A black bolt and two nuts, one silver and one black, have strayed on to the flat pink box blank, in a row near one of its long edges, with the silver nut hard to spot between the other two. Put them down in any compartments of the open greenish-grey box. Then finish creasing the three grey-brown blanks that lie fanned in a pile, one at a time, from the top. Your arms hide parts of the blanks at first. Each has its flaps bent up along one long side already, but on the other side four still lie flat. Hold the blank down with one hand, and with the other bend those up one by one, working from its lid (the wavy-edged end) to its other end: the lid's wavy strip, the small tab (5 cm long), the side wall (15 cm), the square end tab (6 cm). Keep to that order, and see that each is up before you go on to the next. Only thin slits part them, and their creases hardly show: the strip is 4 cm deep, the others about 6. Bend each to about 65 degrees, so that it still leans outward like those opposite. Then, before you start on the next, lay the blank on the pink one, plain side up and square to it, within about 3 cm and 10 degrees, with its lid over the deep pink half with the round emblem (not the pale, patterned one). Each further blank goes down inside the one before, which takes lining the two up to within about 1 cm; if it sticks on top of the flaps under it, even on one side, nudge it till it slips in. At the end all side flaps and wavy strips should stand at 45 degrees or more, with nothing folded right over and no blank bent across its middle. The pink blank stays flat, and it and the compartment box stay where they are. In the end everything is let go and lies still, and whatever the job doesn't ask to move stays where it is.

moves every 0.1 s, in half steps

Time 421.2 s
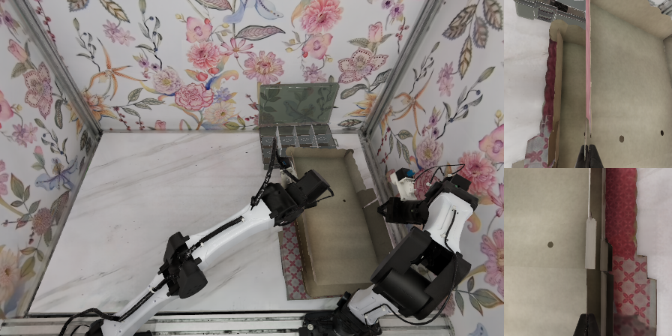C552 R600684357465581547594534511002 L543684369527571565590458509002

R494510498496502509500 L493542495499500517500
R493510497493502510500 L492544492499500517500
R493510497493502510500 L492544492499500517500
R493510497495502511500 L492544492499500517500
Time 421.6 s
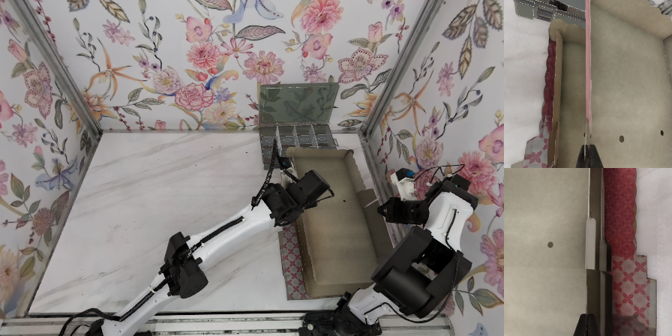C552 R601685357465581547593535510002 L543685369526571565590458509002

R491506496496502509500 L490538493499498517500
R493500497498502506500 L492534494498498514500
R493500497 L492532494499498513500
R494500498 L491522496498500510500
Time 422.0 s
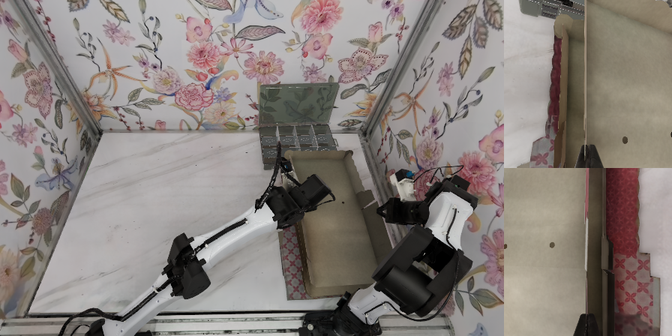C552 R600685357463581545593537509002 L543689368522573565593464509002

R496500498 L493508497
L496496498
L498494499
L498494499
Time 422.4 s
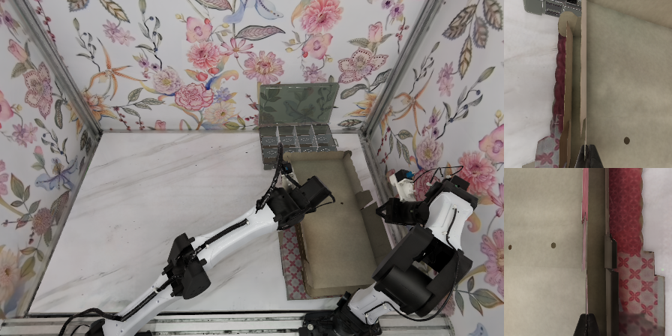C552 R599685357462581545592538509002 L542689368521573565593465509002

L500494500
hold
hold
L501504498
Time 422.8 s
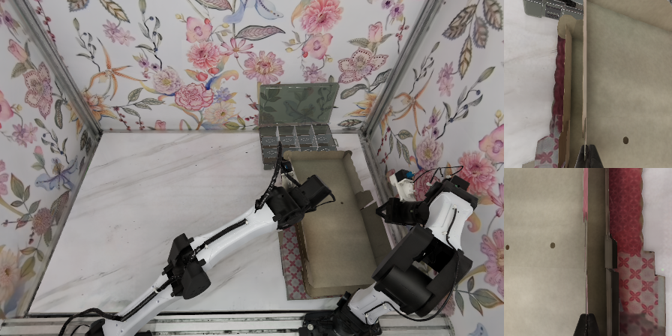C552 R599685357462581545592538509002 L542688368521573565593465509002

L501508498
L500508500
R501510503 L502518501
R502520505 L504524502498498499500
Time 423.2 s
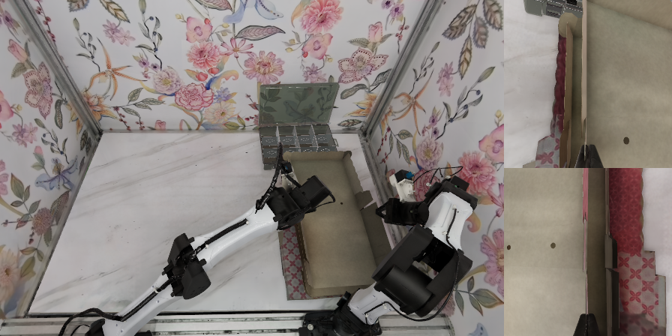C552 R599686356462581545592539508002 L542690368520574565594466509002

R502530505 L504530502
R505532509 L506524502
R506536507 L504526502
R507538509 L506506502504498491500
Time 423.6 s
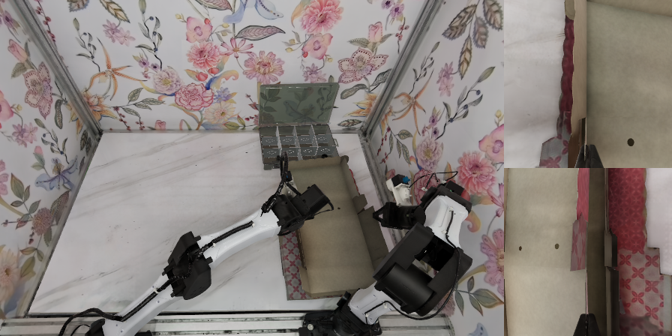C552 R598691356461581544591540508002 L542702367517576563595470510002

R509536510 L506490502505498489500
R510532513 L505472504506498485500
R510526513504498495500 L505460504506498485500
R509524508 L504460502506498487500
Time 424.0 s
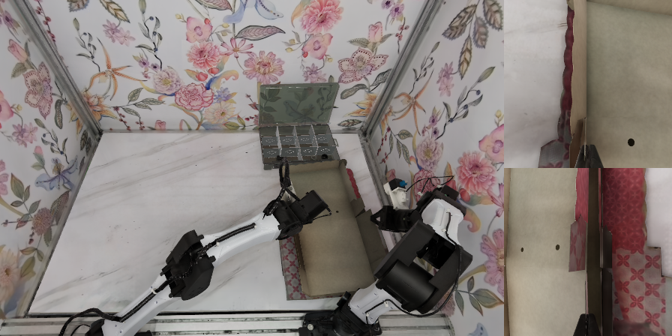C552 R599695356461581544592539508002 L542706367518576563595469510002

R508522508 L506466502505498489500
R507522505 L504470500505500489500
R506524502 L503476497504500491500
R504522502 L503478497504500491500
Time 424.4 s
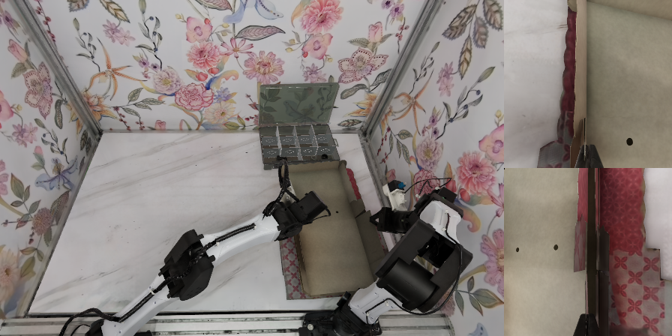C552 R599698356462581545592538508002 L542706367519574564594468510002

R504516500 L503476497501500492500
R504510500 L503476497501500494500
R504508500 L503476497501500494500
R503508499 L503476497501500494500
R503508499 L503476497501500494500
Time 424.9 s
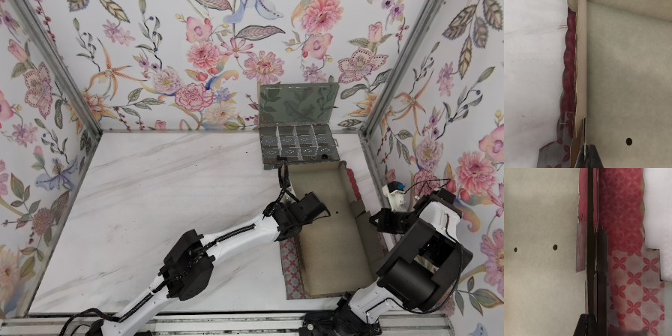C552 R599699357462581545592539508002 L542706367519574565594467510002

R503506499 L503476497501500494500
R503504499 L503476497501500494500
L503478499
L503478499
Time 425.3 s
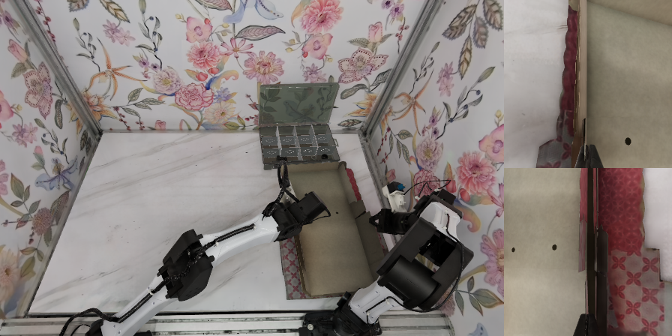C552 R600699356462581545592539508002 L542705367519574565593466511002

L504484500
L504490500
L504498500
hold
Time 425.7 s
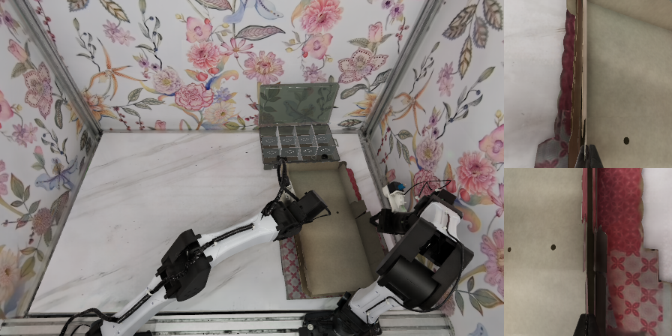C552 R600699357462581545592538509002 L542703367520573565593465511002

hold
hold
R500500500500500500514 L502500501500502500514
R500500500500500500510 L503500499500502500511
R500500500500500500505 L502500501500502500506
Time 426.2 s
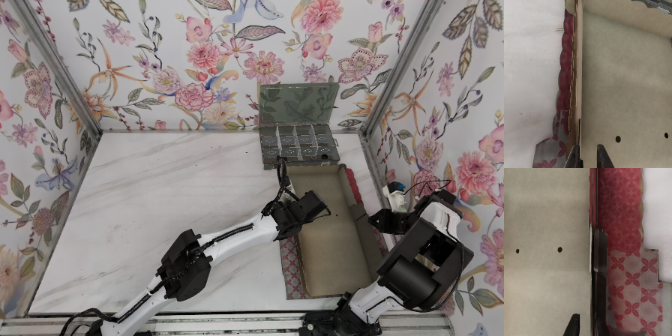C552 R600699357462581545592538509013 L543703367521573565593464511013

hold
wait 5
R504486500 L493486497
R509470500 L487470494
R515450500 L482450490
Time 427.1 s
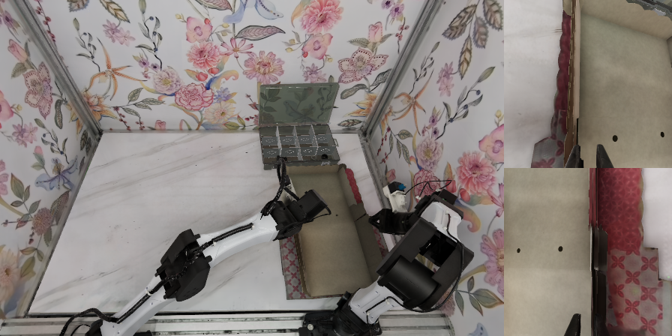C552 R600698356462581545592539508012 L543701367522573565592463510013

R519432502 L476436485
R514420497 L473428482
R508416492 L473426477498500506500
R498438490 L477452482497500507500
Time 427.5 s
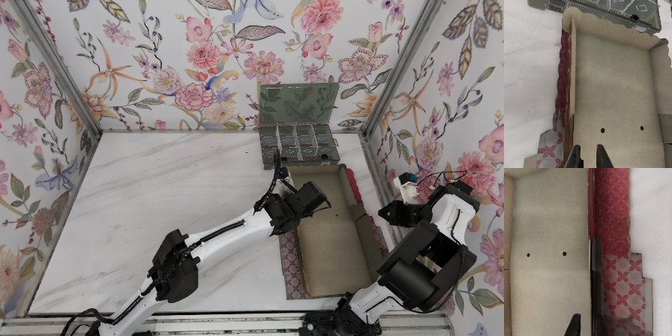C552 R604688357464581547593537508012 L541689365523572566592462510013

R493462491 L484476487497500507500
R489482491 L487498490497500507500
R492484492 L491510492497500507500
R497484497 L494508493498500506500
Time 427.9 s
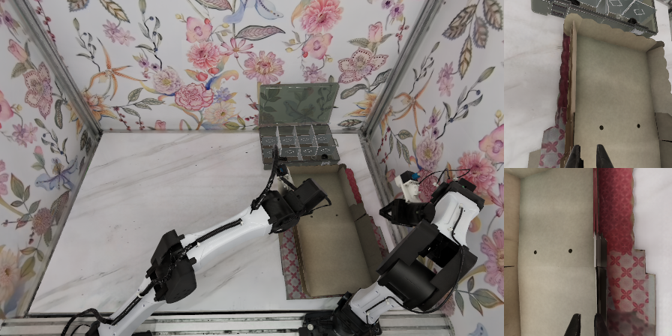C552 R603686356462581545592539508012 L540687365522572565592463510013

R498484499 L494506493
R500484500 L495506496
R501486503 L496504498
R501488503
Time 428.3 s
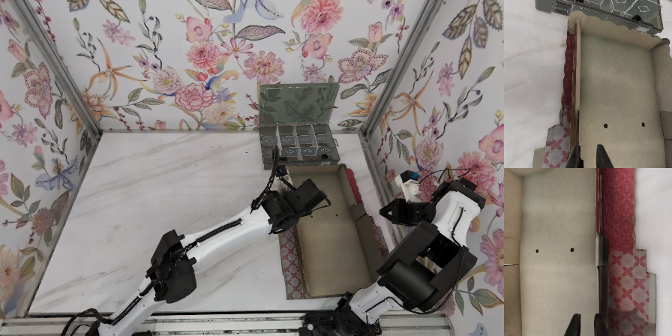C552 R603685356462581545592539509012 L539687364521573565593464511013

R501492503
R502496501
hold
hold
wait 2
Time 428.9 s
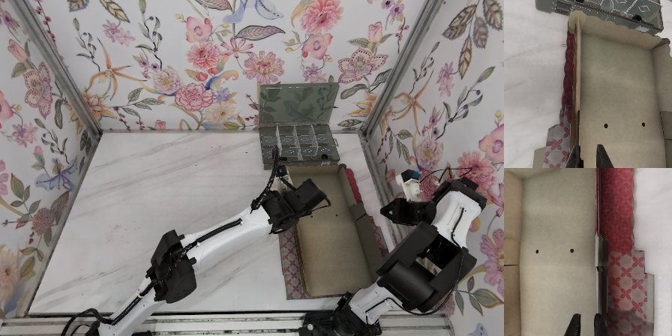C552 R603684356462581545592538509012 L539687364521573565593464511013

R492466494500500500516 L475476491500500500525
R484434487500500500516 L451454481500500500525
R481420474502506494540 L431442474503496499540
R476424459500512489540 L428428480505494493538
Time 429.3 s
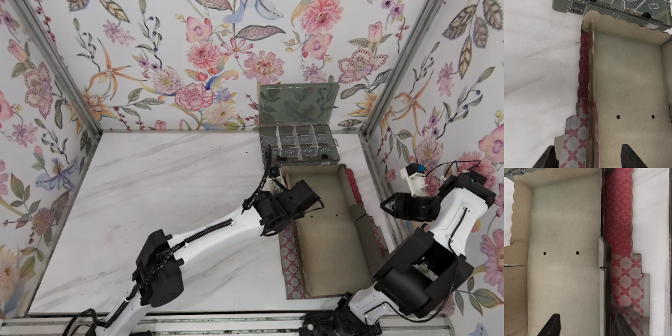C552 R602674355466580549594534510052 L531683359519575563594467511059

R475448452498514490533 L435440489505492493526
R482458451494518489513 L430458496504488495507
R490468452492522488505 L425476496503484499500
R494472454490522487500 L424484493500484500500
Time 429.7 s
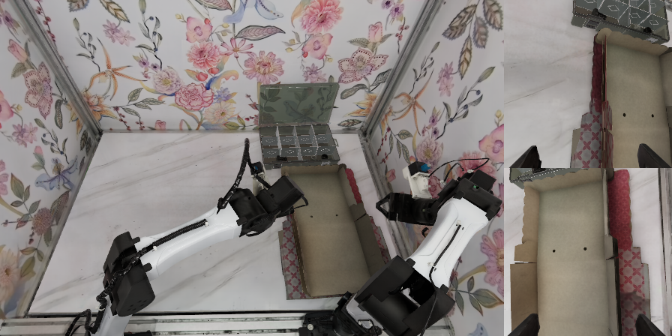C552 R598664348474581553596527505075 L520675356517574565593466514075

R498482464491518490500 L446484498502486496500
R505498478490514493500 L452484501502488496500
R511510490490510498500 L456490501501488498500
R513514495489508500500 L457494499500488500500
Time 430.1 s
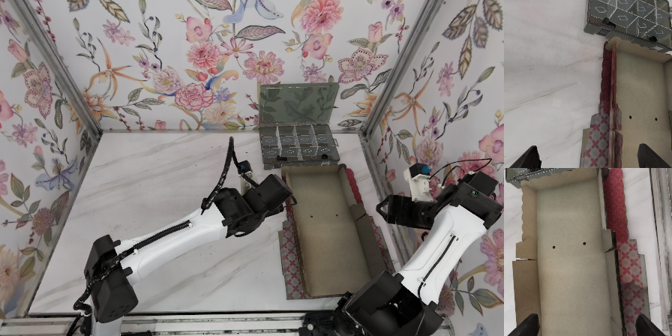C552 R596661345479582553597524501075 L513671355516573566592465517075

R514512497491508500500 L461494500501490498500
R513512499494508499500 L463496499500490500500
R513512499494506499500 L467498501500492500500
R513510501494506499500 L473498501500492500500
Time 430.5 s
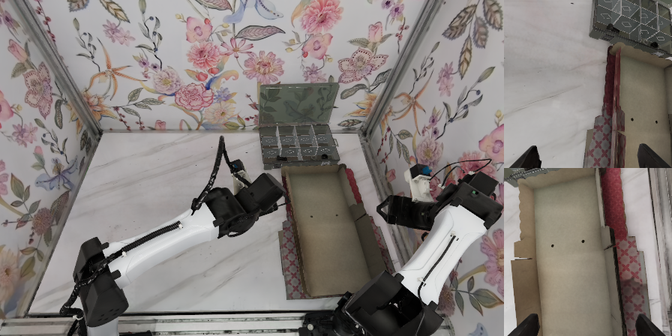C552 R597662344480583552597524499075 L509669355515573567591464519075

R510508502 L471502501499492502500
R507504503 L471502501499492502500
R503500503 L471504501499492502500
R501498503 L476506500499492502500
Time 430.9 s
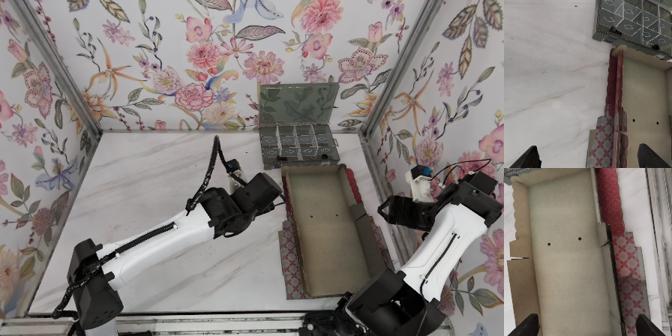C552 R598663344481584550597524496075 L507668354514573567591464520075

L481508503499494502500
L486510503499494502500
L486510503499494502500
L486508503499494502500
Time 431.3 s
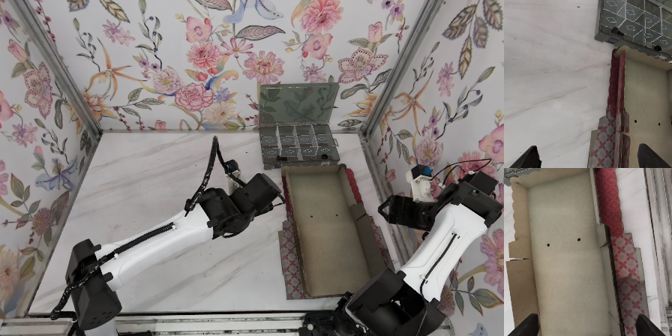C552 R598663344481584551597524496075 L506668354514573567591464521075

L490506502
L492502503
L496502500
hold
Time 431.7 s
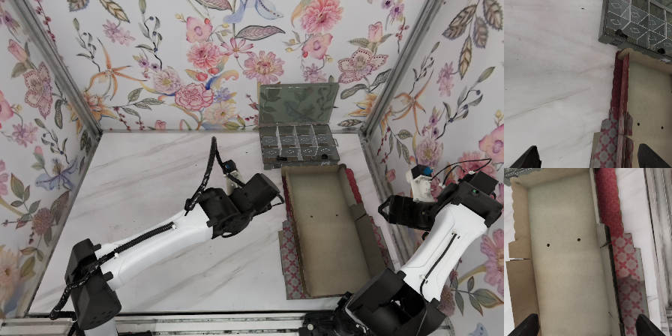C552 R598663344481584551597524496075 L505669354512573568591464523075

hold
hold
hold
hold
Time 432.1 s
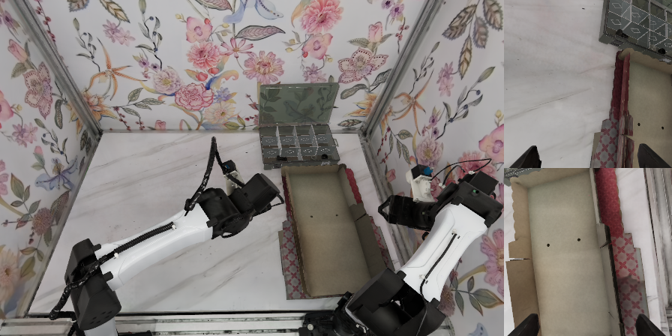C552 R598663344481584551597524496075 L505669354512573568591464523075

hold
hold
hold
hold
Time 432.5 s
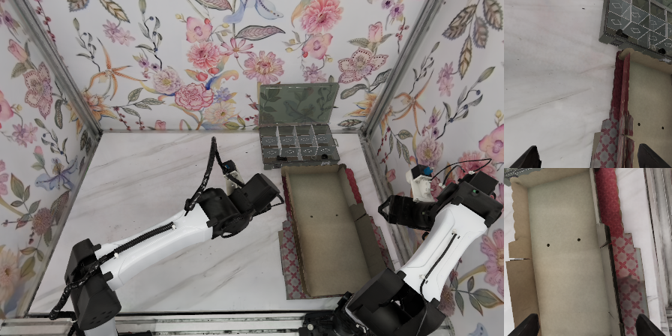C552 R598663344481584551597524496075 L505669354511573568591464523075

hold
hold
hold
hold
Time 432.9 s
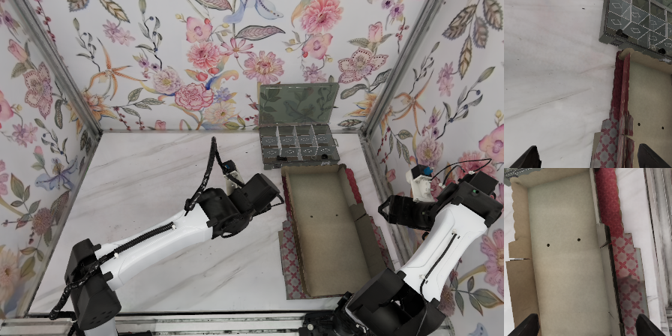C552 R598663344481584551597524496075 L505669354511573568591464523075

done
